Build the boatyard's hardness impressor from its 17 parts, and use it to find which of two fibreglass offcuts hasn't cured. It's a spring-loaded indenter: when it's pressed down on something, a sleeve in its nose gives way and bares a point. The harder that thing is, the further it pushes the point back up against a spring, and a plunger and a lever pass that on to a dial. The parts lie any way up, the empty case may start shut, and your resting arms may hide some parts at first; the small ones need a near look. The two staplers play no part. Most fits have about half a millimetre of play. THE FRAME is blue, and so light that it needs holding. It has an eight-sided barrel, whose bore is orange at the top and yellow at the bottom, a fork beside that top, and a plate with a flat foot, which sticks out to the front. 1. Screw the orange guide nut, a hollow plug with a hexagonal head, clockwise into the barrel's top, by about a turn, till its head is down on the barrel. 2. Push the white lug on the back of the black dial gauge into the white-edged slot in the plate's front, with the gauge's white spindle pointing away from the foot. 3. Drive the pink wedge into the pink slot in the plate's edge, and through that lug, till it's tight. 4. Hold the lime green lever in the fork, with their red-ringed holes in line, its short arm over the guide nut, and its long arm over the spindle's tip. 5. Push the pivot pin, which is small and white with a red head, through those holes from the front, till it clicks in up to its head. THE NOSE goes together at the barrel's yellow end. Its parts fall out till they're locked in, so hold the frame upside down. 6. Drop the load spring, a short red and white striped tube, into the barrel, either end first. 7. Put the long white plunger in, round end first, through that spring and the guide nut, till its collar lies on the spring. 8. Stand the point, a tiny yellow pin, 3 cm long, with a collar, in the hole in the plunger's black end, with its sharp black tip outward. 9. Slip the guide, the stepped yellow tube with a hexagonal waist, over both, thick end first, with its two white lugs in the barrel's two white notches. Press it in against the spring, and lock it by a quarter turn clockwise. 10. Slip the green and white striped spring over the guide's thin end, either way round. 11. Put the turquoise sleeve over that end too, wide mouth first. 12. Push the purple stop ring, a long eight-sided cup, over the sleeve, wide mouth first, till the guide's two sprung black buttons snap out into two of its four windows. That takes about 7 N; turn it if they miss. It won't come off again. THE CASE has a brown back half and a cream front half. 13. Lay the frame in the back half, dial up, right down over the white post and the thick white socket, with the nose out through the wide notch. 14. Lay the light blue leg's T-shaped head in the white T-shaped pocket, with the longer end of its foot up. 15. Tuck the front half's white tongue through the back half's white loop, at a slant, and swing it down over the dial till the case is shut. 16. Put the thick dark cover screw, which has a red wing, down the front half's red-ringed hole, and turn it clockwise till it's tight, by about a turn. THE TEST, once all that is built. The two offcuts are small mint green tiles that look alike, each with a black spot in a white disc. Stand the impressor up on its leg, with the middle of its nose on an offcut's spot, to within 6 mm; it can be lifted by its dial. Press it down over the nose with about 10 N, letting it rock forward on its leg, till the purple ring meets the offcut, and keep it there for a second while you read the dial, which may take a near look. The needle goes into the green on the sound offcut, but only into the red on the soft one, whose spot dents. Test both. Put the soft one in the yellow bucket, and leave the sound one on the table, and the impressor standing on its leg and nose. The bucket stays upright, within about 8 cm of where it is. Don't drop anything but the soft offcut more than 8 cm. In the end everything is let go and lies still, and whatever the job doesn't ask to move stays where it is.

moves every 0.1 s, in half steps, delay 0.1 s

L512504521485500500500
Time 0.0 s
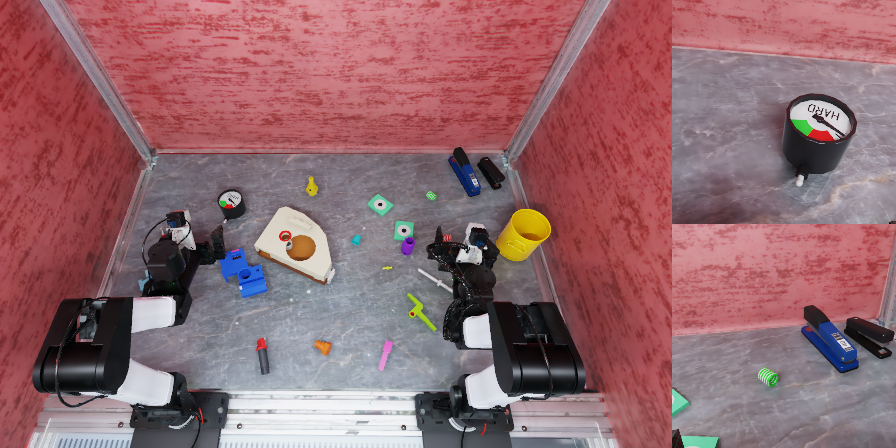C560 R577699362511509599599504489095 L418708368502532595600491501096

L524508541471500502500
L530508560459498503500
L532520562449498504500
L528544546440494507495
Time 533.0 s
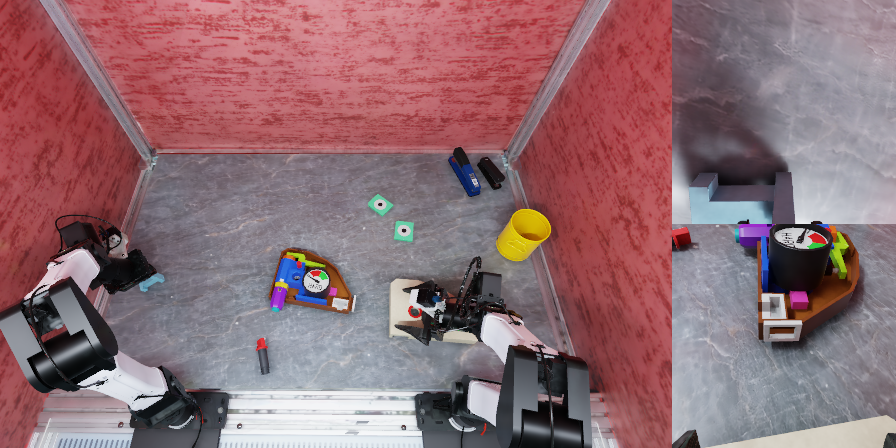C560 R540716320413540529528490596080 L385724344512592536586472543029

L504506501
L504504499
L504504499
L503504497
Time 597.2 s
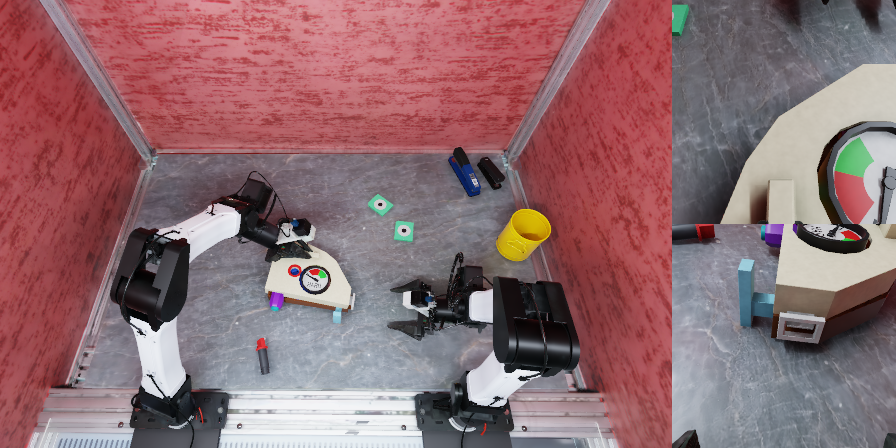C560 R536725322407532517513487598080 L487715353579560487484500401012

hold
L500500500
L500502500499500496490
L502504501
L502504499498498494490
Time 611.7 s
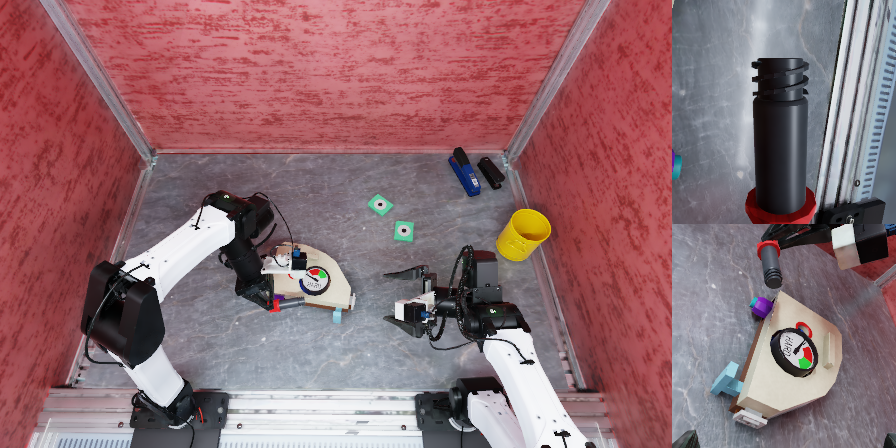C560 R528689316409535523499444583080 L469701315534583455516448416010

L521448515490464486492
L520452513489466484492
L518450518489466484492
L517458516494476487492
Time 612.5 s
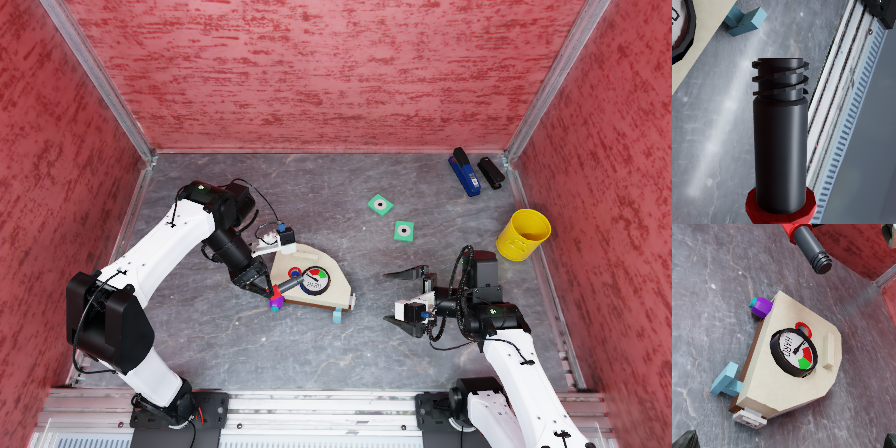C560 R528689316409535523499444583080 L470691318551576460537439430010

L521466517485472485492
L524468520479468485492
L524472518482472487492
L521478517487480489492
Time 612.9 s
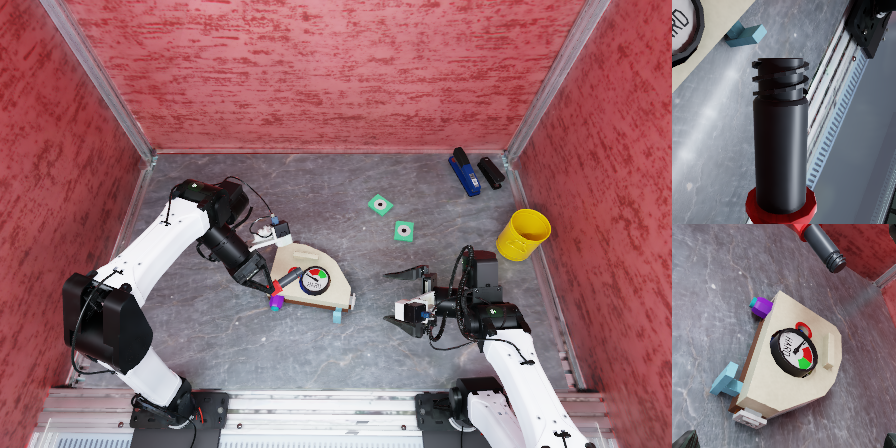C560 R528689316409535523499444583080 L471689319558571461544432441010

L518482513493490491492
L518486512497494490492
L516488512500496492492
L515490510500498492492
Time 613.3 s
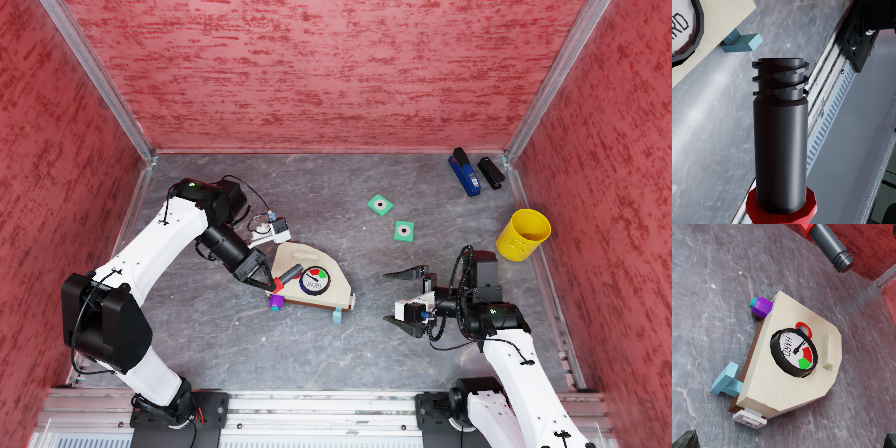C560 R528689316409535523499444583080 L471688320561569462546429447010

L512492511502498493492
L509496510
L506502507
L504504505
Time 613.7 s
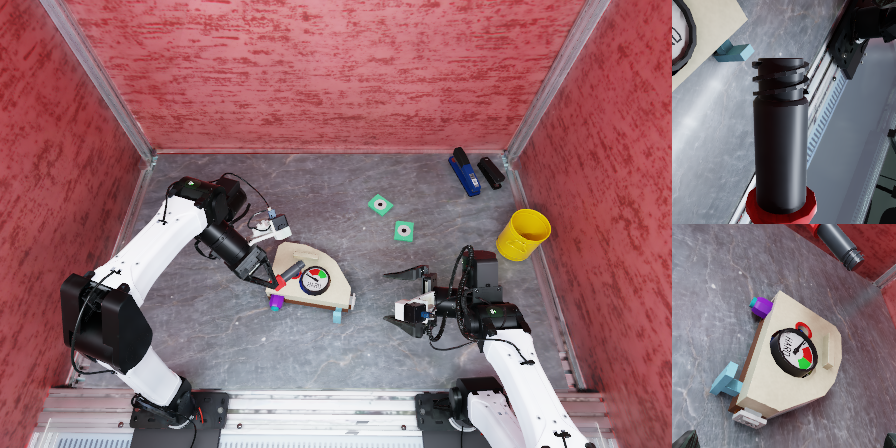C560 R528689316409535523499444583080 L473686321564567463545428447010

L503504503
L501504502
hold
hold
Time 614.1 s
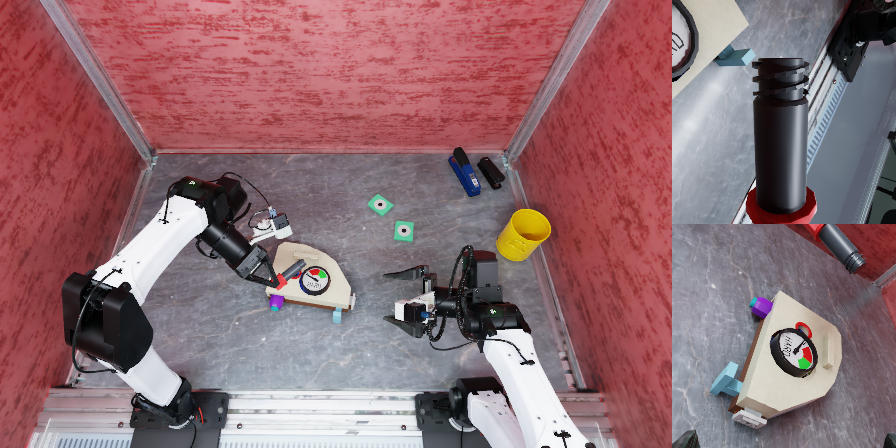C560 R528689316409535523499444583080 L473686321564567463545428447010

hold
hold
L503502503487490499492
R498500501 L509500508474480497492
L512500513463472496492
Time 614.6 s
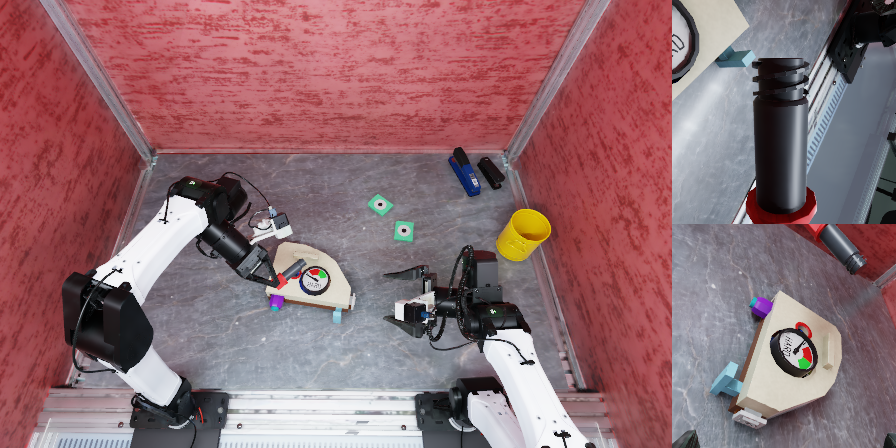C560 R528689316409535523499444583080 L474686322565566463545427449010

L513498515457466496492
L513494517455464496492
L513492517455464494492
L513492517453464495492
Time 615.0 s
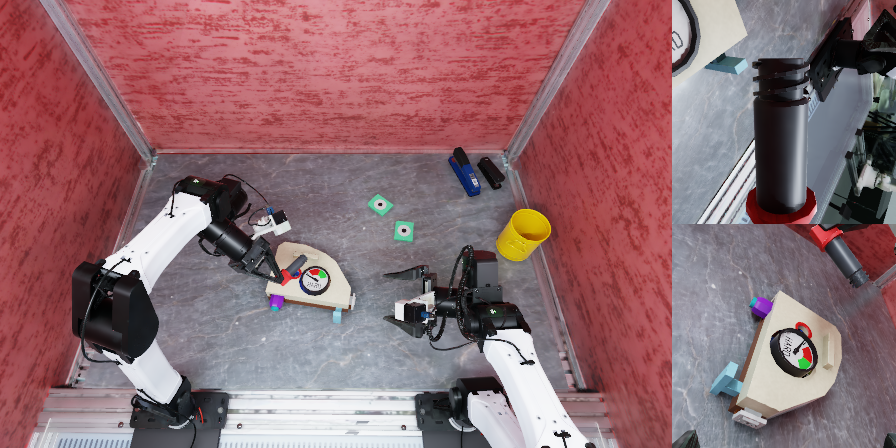C560 R528689316409535523499444583080 L475687324572558461550418471010

L512494520453464495492
L510494520451466495492
L507496519448466494492
L508496521448468494492
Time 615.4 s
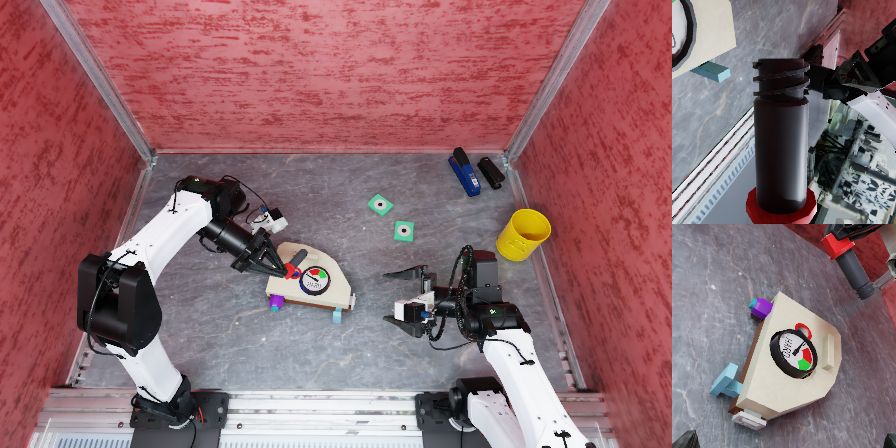C560 R528689316409535523499444583080 L477686327579548463551414498010

L506496521448468494492
L506496521446470493492
L504496522446470493492
L502498522445472495492
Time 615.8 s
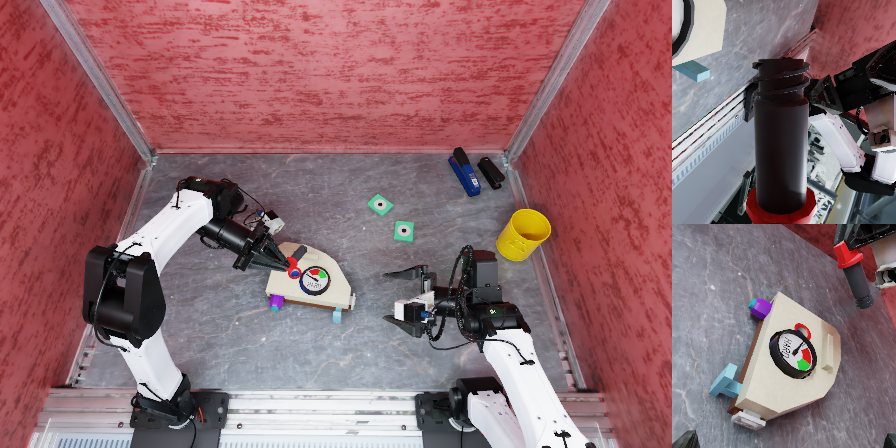C560 R528689316409535523499444583080 L478686331586537465547415525010

L500500521443472498492
L500502521442474502492
L497506520441476504492
L497510518440478509492
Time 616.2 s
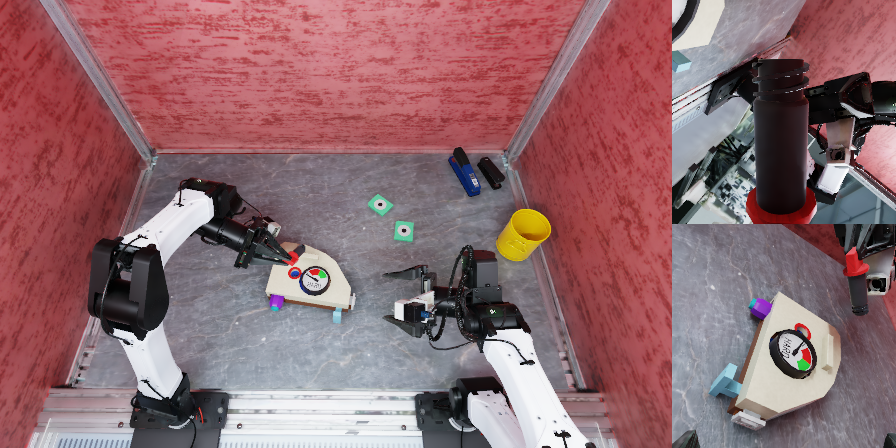C560 R528689316409535523499444583080 L479686334591528469541424551010

L497514518441480511492
L497514518441482513492
L497512518441482513492
L495512520441482513492
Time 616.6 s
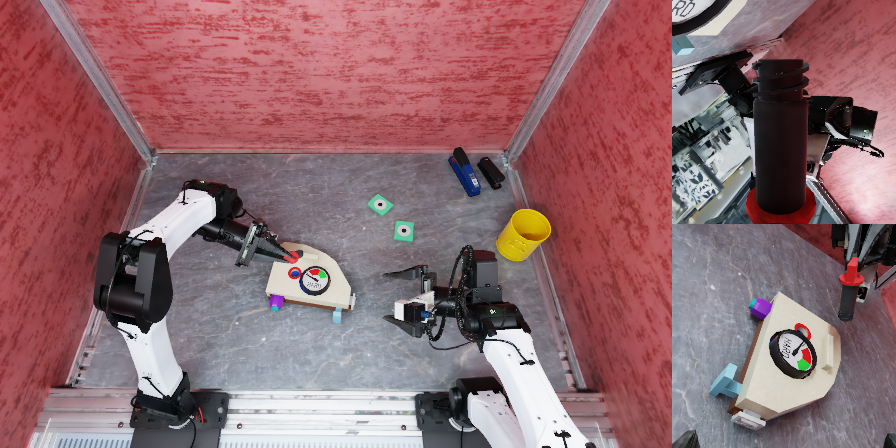C560 R528689316409535523499444583080 L479689337592525470539443572010

L495510520443482512492
L495510520443482512492
L495510520441482513492
L495510520441482513492
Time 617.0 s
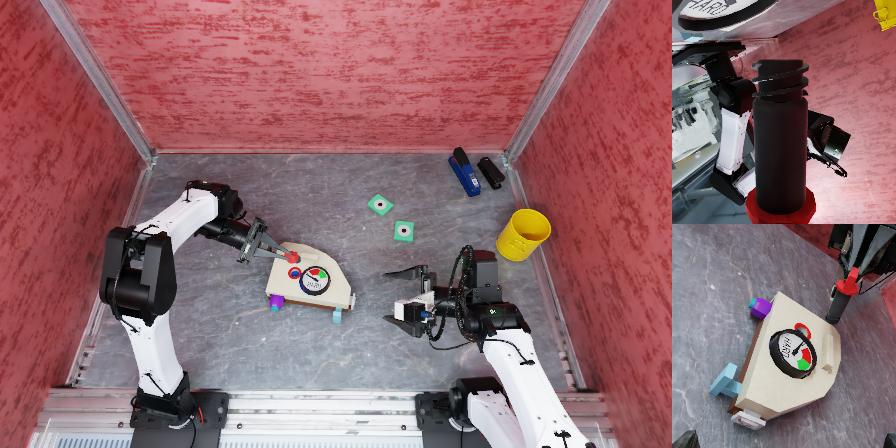C560 R528689316409535523499444583080 L478691339593523471536466587010

L493512521441482513492
L494518516451486510492
L496522514460488507492
L496522509471492506492
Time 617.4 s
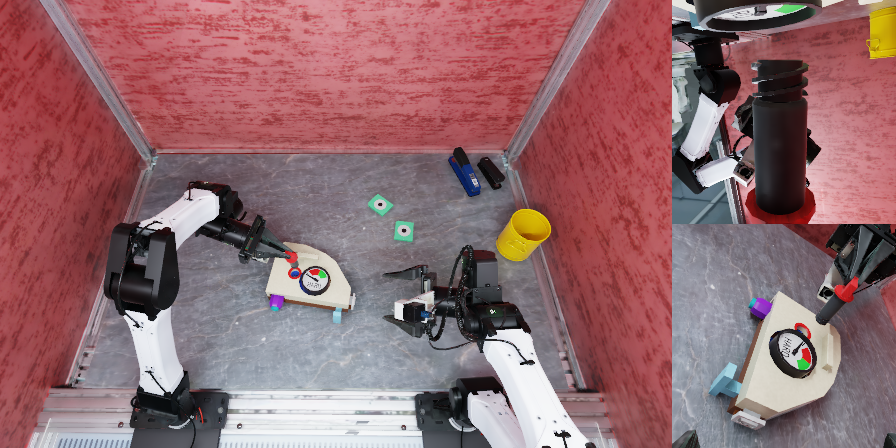C560 R528689316409535523500444583080 L478694342594521472531490595010

L497516505480494504492
L496516501484496502492
L496518499488496501492
L496522499488496501492
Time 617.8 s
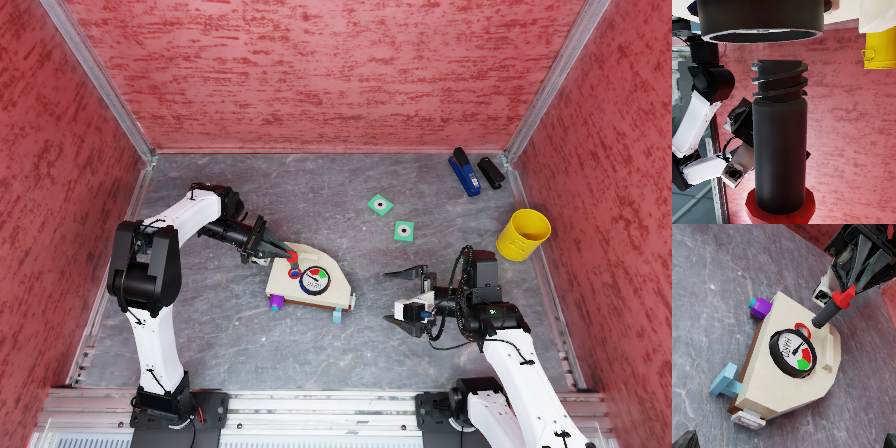C560 R528689316409535523500444583080 L478696343594521472529496596010

L495524497488496501492
L495522497488498501492
L495518497490498501492
L495512495490498501492
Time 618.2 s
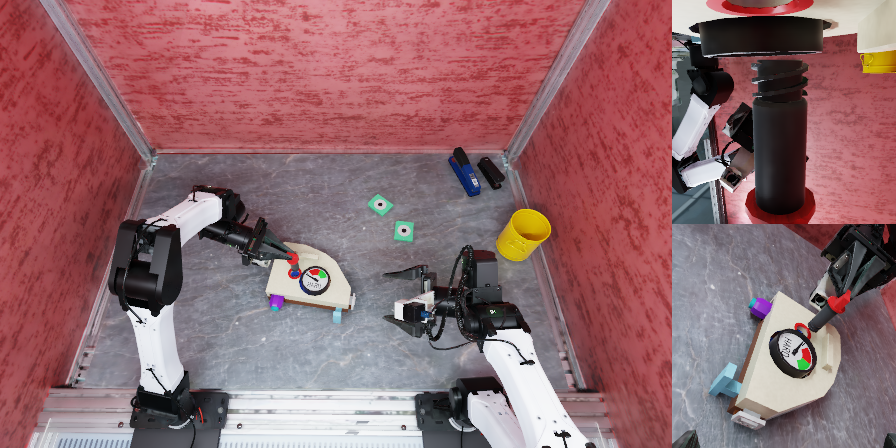C560 R528689316409535523500444583080 L478698343594521473529497596010

L495506495492498500492
L495504495492498500492
L495504495492498500492
L495504495492498500492
L495504495492498500492
L496504495492498502492
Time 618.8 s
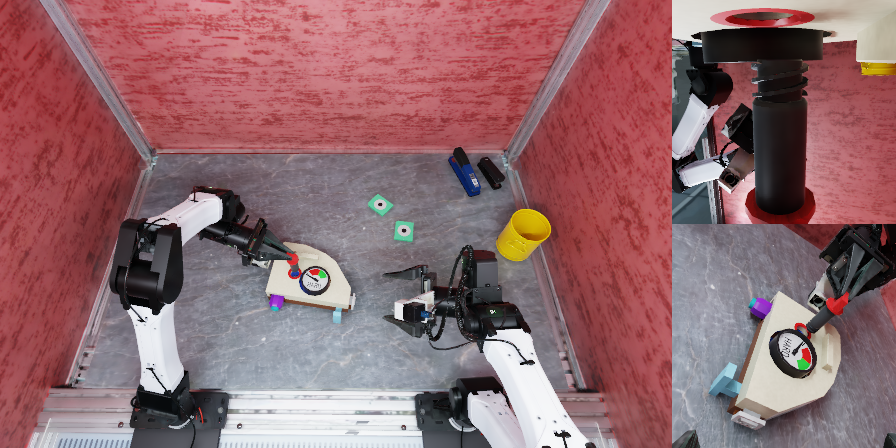C560 R528689316409535523500444583080 L478699343594520473528498596010

L498502494
L499498496
L500496500
L500494500
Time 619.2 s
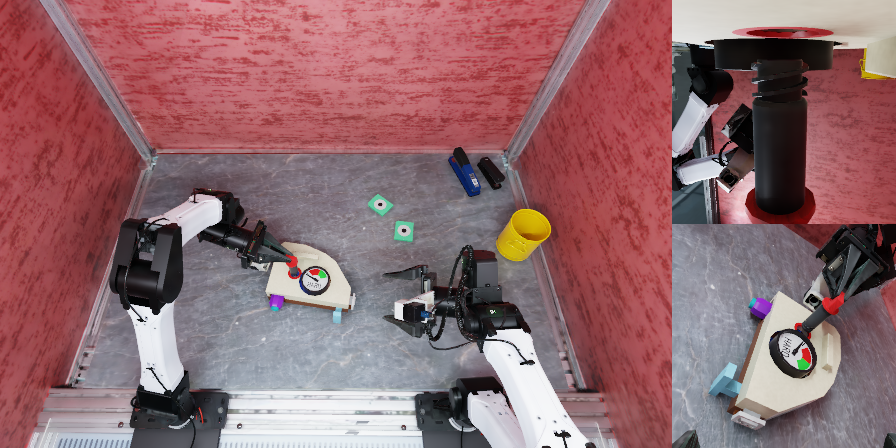C560 R528689316409535523500444583080 L478700342594520473528501596010

L500494500
L500496500
L500496500
L500496500
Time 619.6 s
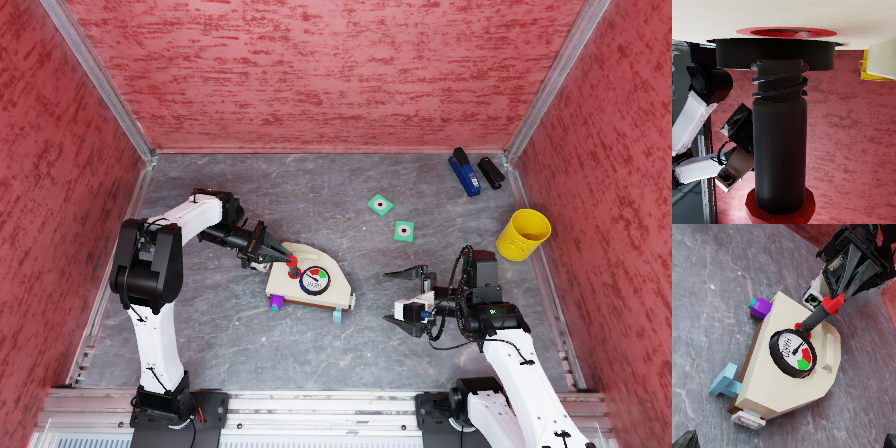C560 R528689316409535523500444583080 L478700342594520473527503596010

L500496500
L500496500
L500496500
L500496500
L500496500
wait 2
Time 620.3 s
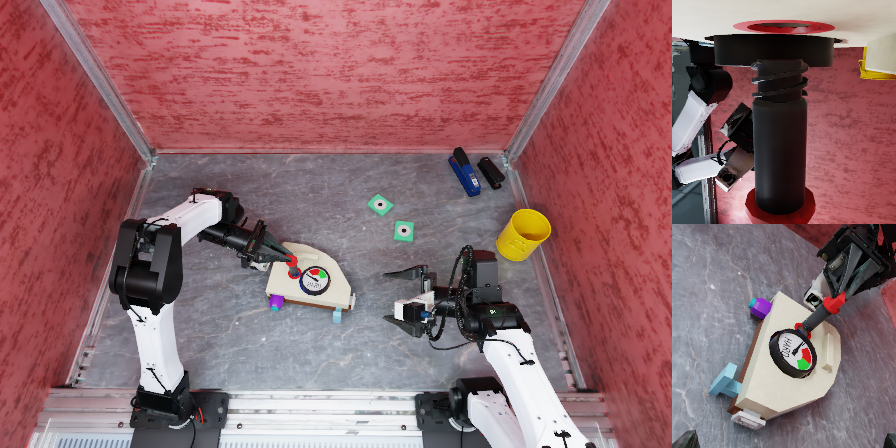C560 R528689316409535523500444583080 L478700343594520473527502596010

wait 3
L500506500499500498492
L501512502
L501518502501500496492
L501516502
L501516502
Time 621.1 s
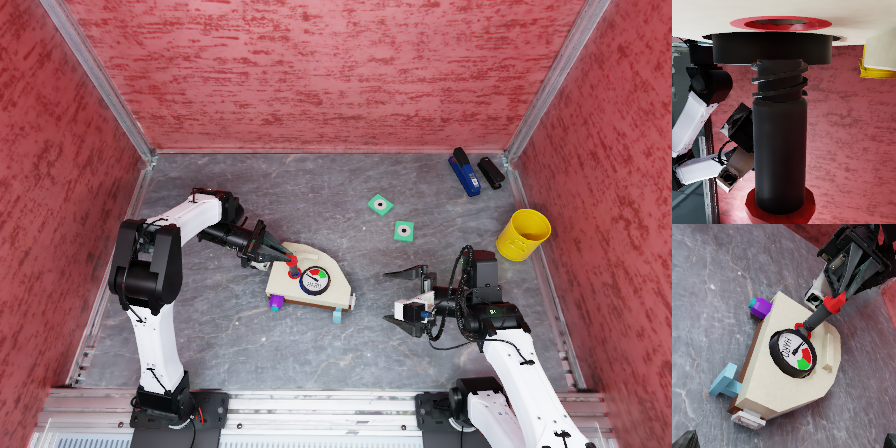C560 R528689316409535523499444583080 L478700343594520473527500596010

L501516502
L501516502
L501516502
L501516502
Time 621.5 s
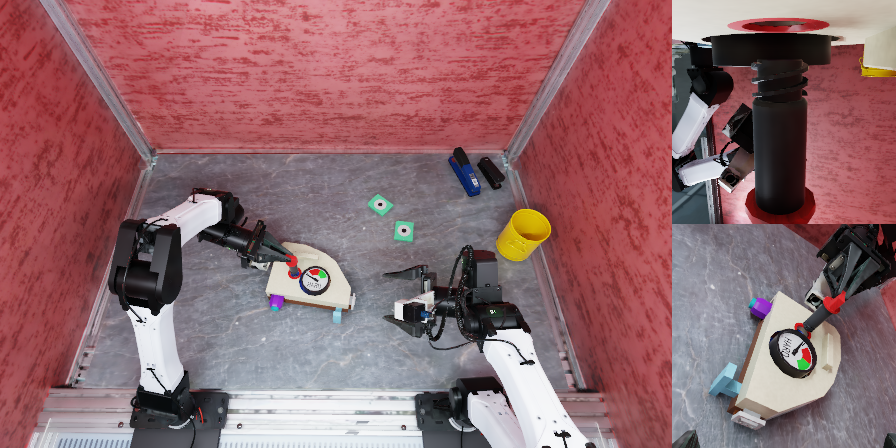C560 R528689316409535523499444583080 L478700342594520473528499596010

L501516502
L501512502
L501506502
hold
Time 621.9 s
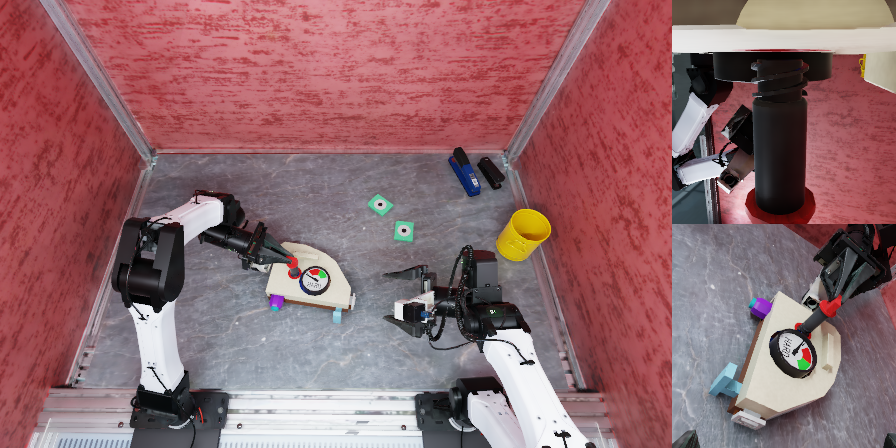C560 R528689316409535523499444583080 L478702342594519473527501596010

hold
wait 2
L500502500
L500504500
L500506500
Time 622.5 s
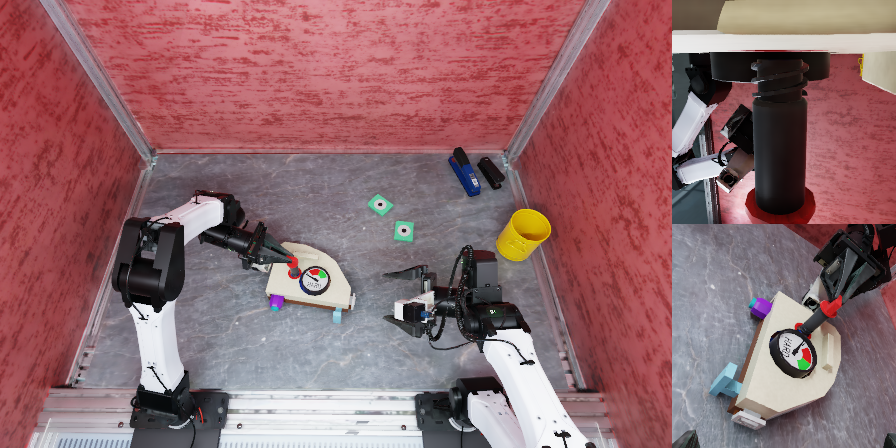C560 R528689316409535523499444583080 L478702343595518473527500596010

L500508500
L500510500
L500510500
L500508500496500501492
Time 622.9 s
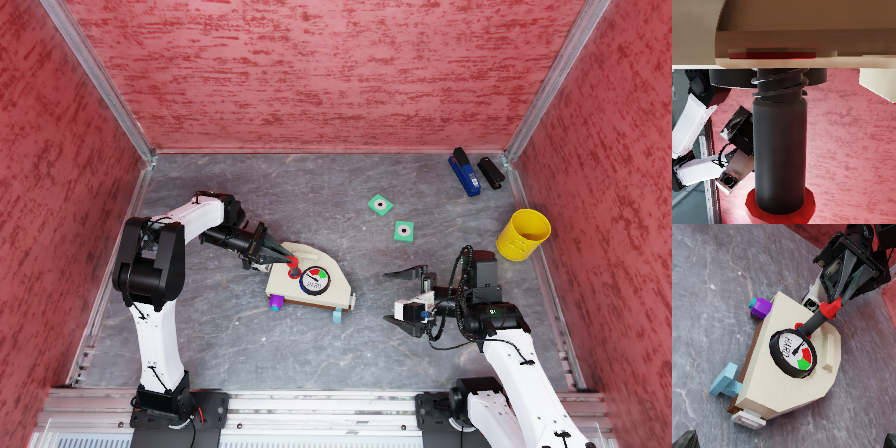C560 R528689316409535523499444583080 L478702343595519473527500596010

L500508500
L500510500
L500512500
L499512498
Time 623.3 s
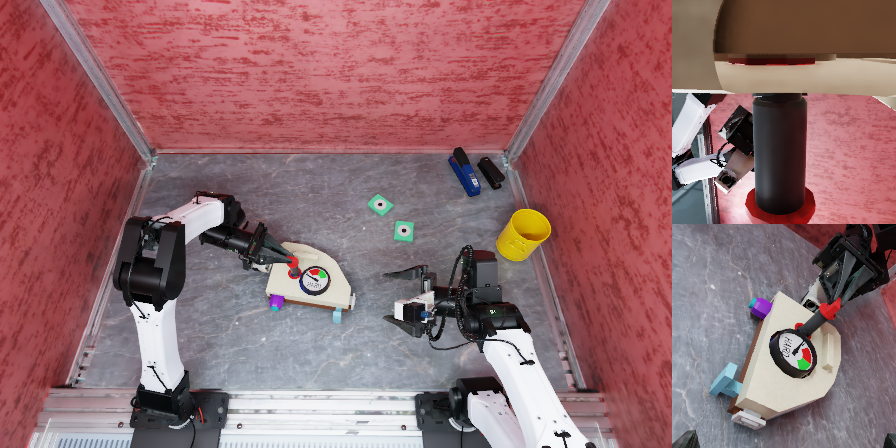C560 R528689316409535523499444583080 L478703343595518474527501596010

L499512498
L499512498
L501512498
L501512498
L501512498
L501510498
L501510498
L501504498
L503498497
L503496495
L501496496
L499496496
L501496496
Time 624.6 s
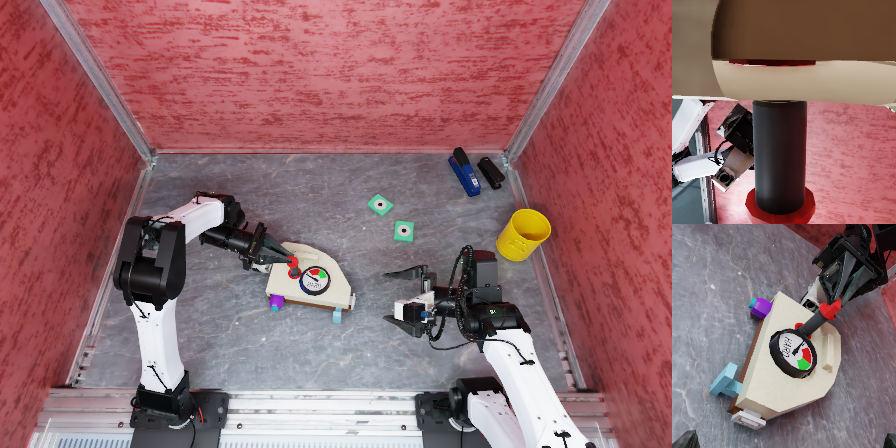C560 R528689316409535523499444583080 L478703343595517474526502597010

L501496496
L501496496
L501496496
L501496496
L499496496
L499494498
L499492498
L499488498
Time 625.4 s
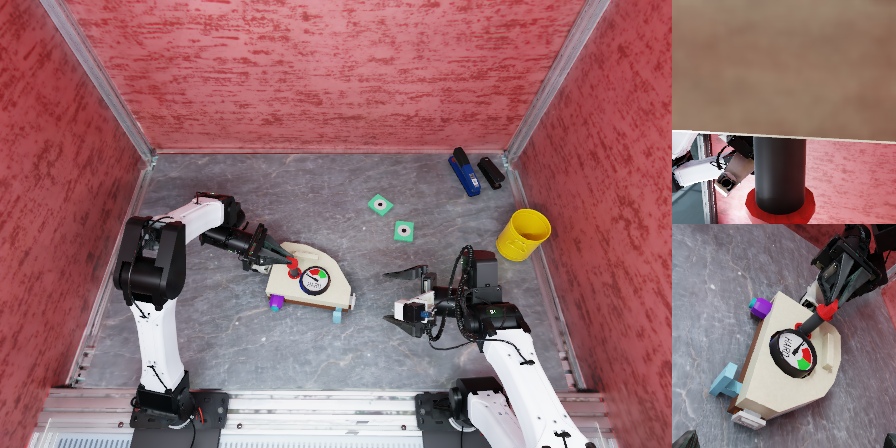C560 R528689316409535523499444583080 L477704343595519473527502596010

L500488500
L500488500
L502488499
L500490500
L500492500
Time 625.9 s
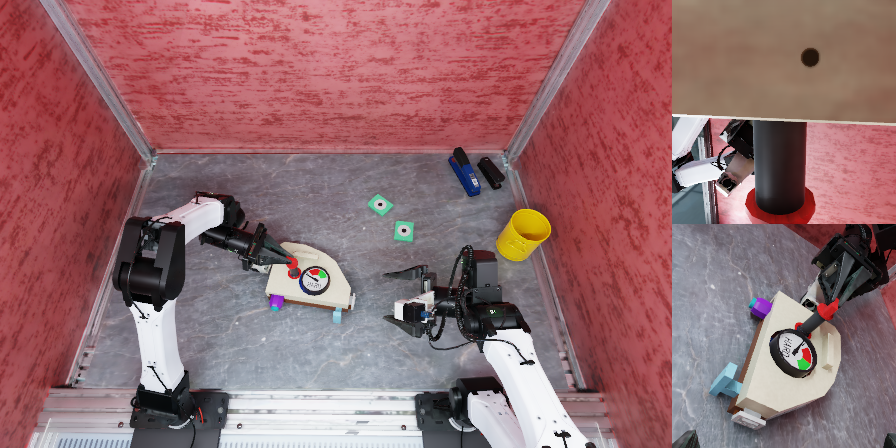C560 R528689316409535523499444583080 L477703343594519473527501596010

L500496500
hold
hold
hold
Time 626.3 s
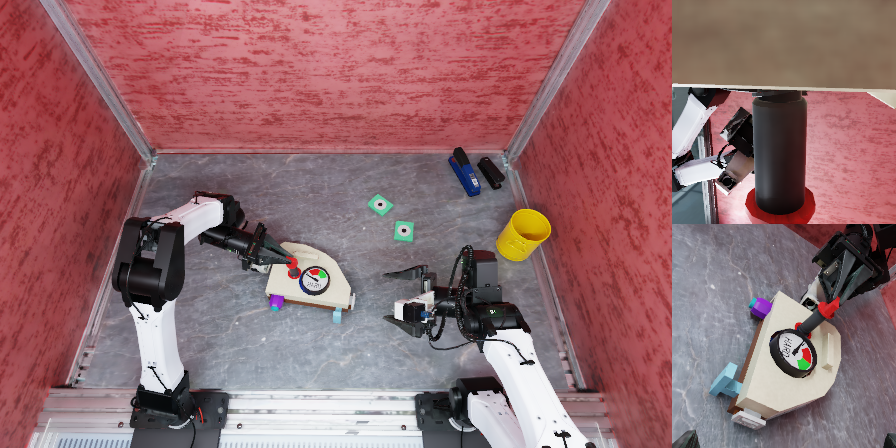C560 R528689316409535523499444583080 L477703343594519473527502596010

hold
L501496502
hold
hold
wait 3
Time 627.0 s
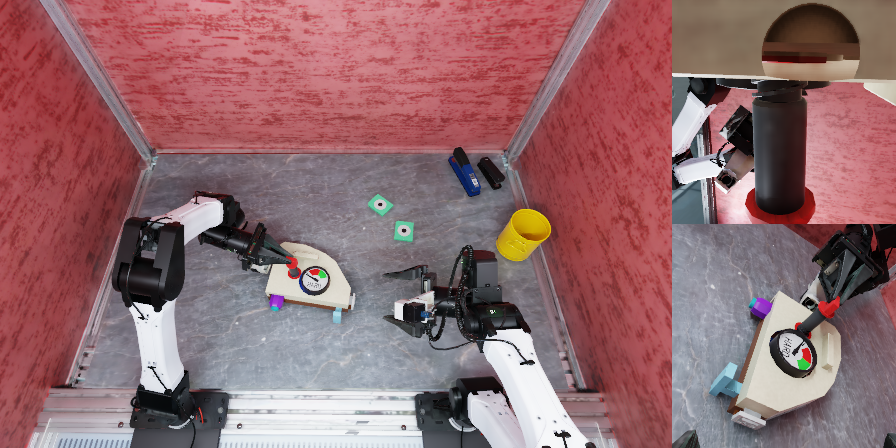C560 R528689316409535523499444583080 L477702343595519473527502596010

L501502502
L499504502
L499506502
L501508502
L501510502
L501512502
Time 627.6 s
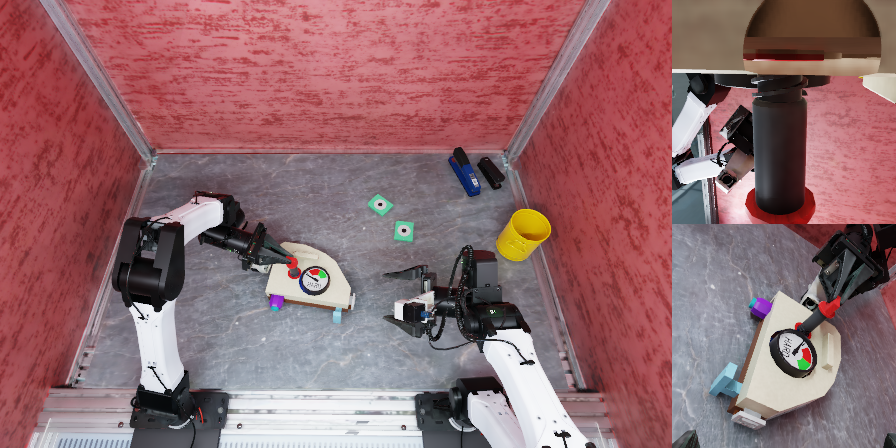C560 R528689316409535523499444583080 L477702343595518474527501596010

L501514502
L501516502
L501516502
L501516502
L501516502
L501516502
L499516502
L501514502
L500514500
L499514498
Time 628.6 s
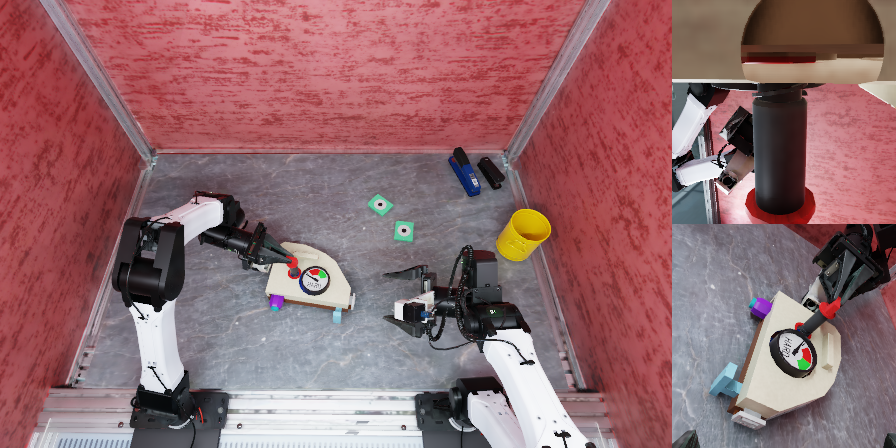C560 R528689316409535523499444583080 L477703343595519474527500596010

L499512498
L499512498
L499512498
L498510499
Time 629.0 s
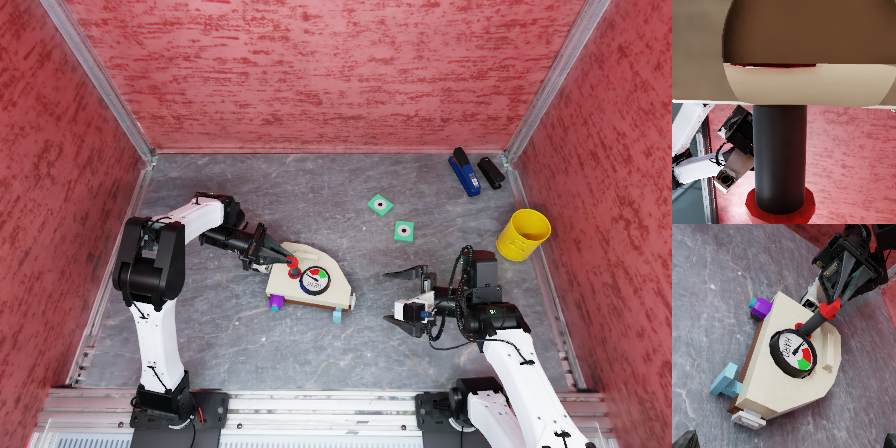C560 R528689316409535523499444583080 L478703343595517474526501597010

L498510499
L498510499
L499510498
L499510498
L499510498
L498506499
L499502496
L499500496
L498500494
L498500494
L498500494
L498500494
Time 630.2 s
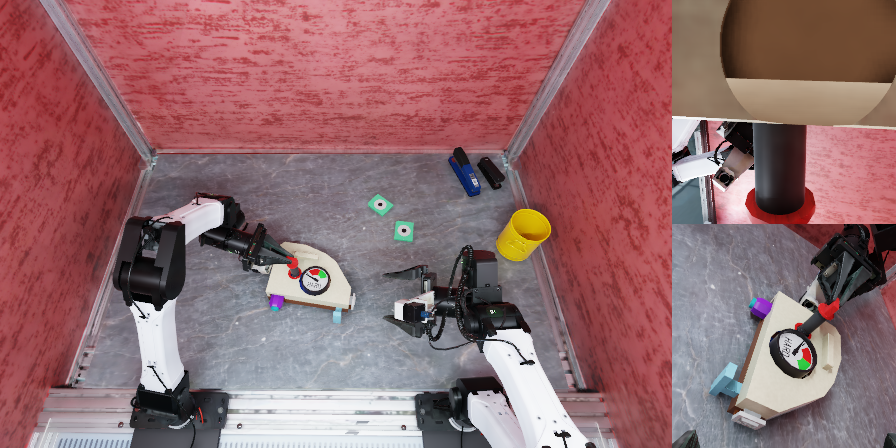C560 R528689316409535523499444583080 L477703343595517474526502597010

L498502494
L498502494
L499496496
L499494498
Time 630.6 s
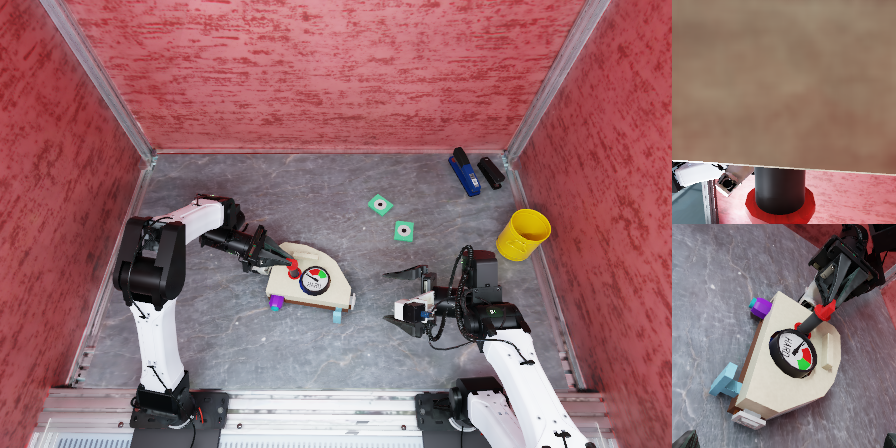C560 R528689316409535523499444583080 L477705343595518474526501596010

L499494498
L499494498
L499494498
L499494498
L499494498
L499494498
L499494498
L499494498
L499494498
L499494498
L499494498
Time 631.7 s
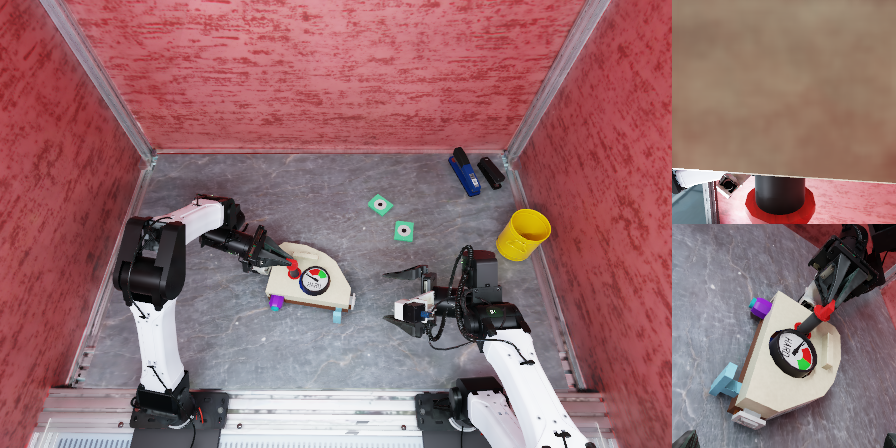C560 R528689316409535523499444583080 L477705342595519474527501596010

L501494498
L499494498
L499494498
L500496500
L500496500
L500496500
L500496500
L500496500
L500496500
L500496500
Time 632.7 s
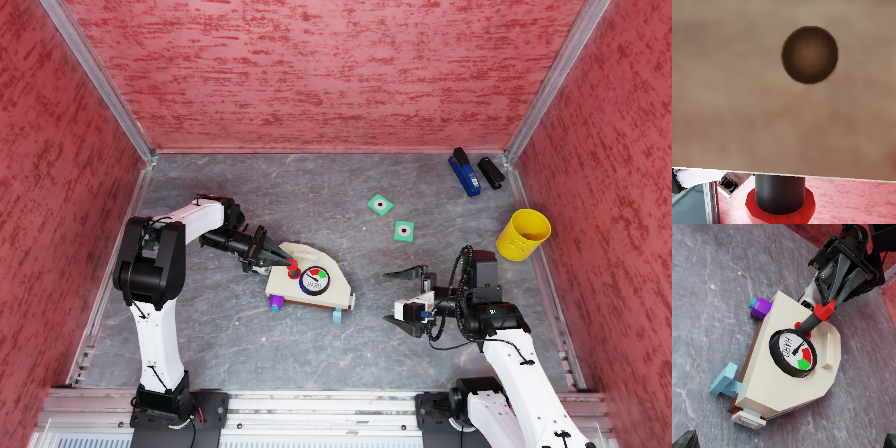C560 R528689316409535523499444583080 L477705342595518474527501596010

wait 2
L500500500
L501504502
L501506502
L501506502
L501508502
L501510502
L499512502
L499514502
L501516502
L501518502
L501520502
L501522502
L501522502
L501522502
L501522502
L501522502
L501522502
L501522502
L501518502
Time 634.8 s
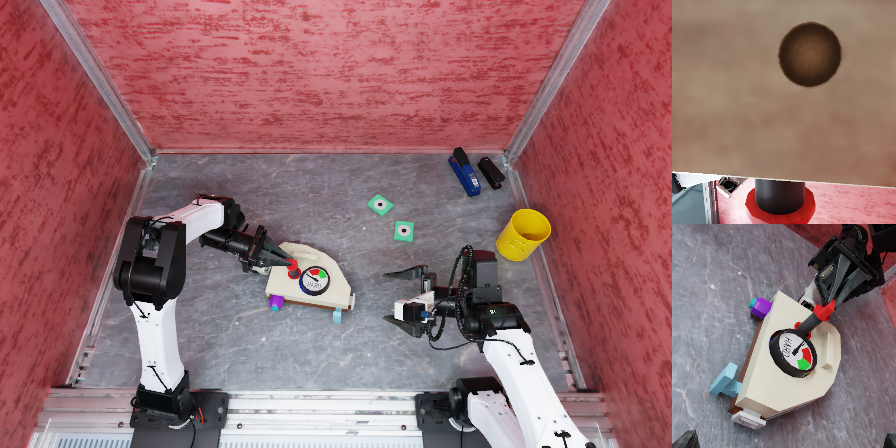C560 R528689316409535523499444583080 L477705342595518474527501596010

L501512502
L498510501
L498508501
L500504500
